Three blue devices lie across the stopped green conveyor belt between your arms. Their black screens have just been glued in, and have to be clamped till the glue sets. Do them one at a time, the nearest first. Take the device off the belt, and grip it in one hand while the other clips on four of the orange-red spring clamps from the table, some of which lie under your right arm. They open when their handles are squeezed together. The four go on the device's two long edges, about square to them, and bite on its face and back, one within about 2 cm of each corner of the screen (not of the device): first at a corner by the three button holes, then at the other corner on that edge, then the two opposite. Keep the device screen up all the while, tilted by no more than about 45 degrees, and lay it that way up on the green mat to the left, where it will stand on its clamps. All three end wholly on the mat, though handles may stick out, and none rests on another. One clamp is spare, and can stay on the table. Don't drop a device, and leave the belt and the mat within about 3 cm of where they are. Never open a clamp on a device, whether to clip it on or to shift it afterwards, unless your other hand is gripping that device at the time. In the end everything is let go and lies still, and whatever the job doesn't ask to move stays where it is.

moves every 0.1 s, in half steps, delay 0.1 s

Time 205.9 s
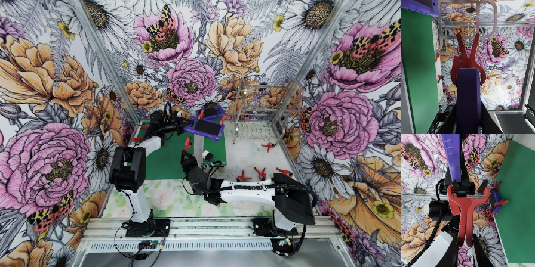C550 R479637337459505591507600498019 L490631380597499523499400500022

R499458513506500518490
R494458504506498516490
R493460501505496515490
R493460501505496515490
R493462501505498515490
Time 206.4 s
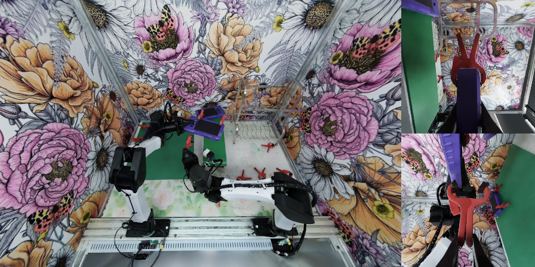C550 R480637339460504592506600498019 L490631380597499523499400500022

R494462499505498515490
R494464499505498513490
R496474500502498510490
R498484499
R500492500
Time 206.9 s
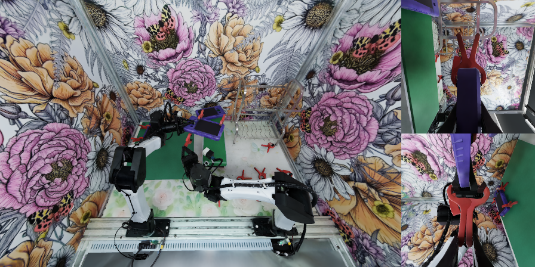C550 R479633339460500592501600500019 L490631380597499523499400500022

R502496501
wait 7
R502498501506500485490
R501500503512500472490
R504500510511502474490
R507498518509502480490
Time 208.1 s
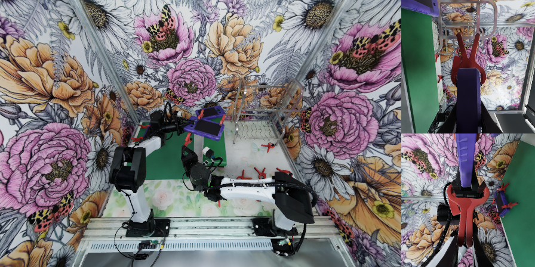C550 R479632340460500591505600502019 L490631380597499523499400500022

R509498525505500487490
R510500528504500491490
R510500528503500493490
R511500526502498494490
R510500524502498494490
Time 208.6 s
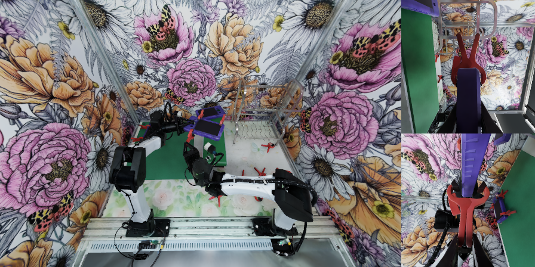C550 R482632345461500592509599504019 L490631380597499523499400500022

R508502523502498494490
R505502515502498494490
R501502507502498494490
R497500501502498494490
hold
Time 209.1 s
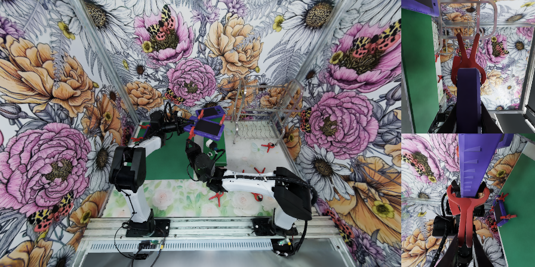C550 R484632349461500592510599504019 L490631380597499523499400500022

R498502499502500494540
R500500500502500494540
R500502500502500494534
R500500500502500496507
hold
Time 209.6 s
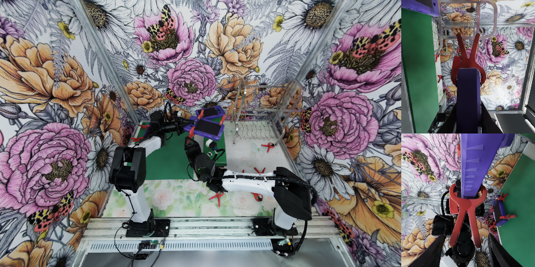C550 R483632349461500592511599505059 L490631380597499523499400500022

R499500502
R492500479
R482500455
R485514439489494491500
R487524427477488484500
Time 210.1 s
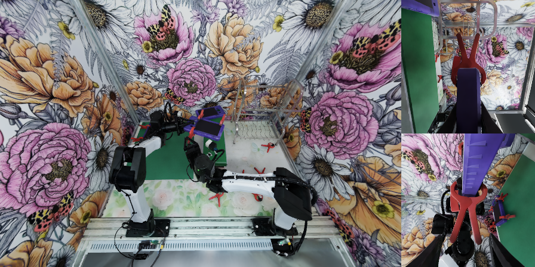C550 R482632347460500592513599505062 L490631380597499523499400500022

R507540431467486475500
R523554440462488471500
R530576445458486467531
R533600447455486463531
R539612445452486460516
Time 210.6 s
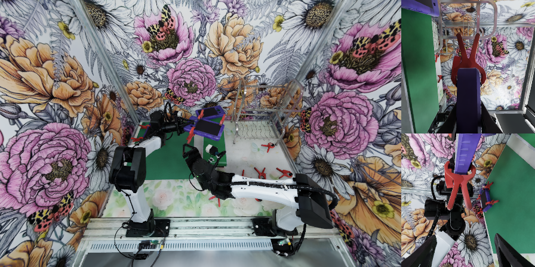C550 R484635336454520586525596491085 L490631380597499523499400500022

R544614443451486462500
R550614439451486462500
R555610436451486462500
R561610437451488462500
R564610436450490459500
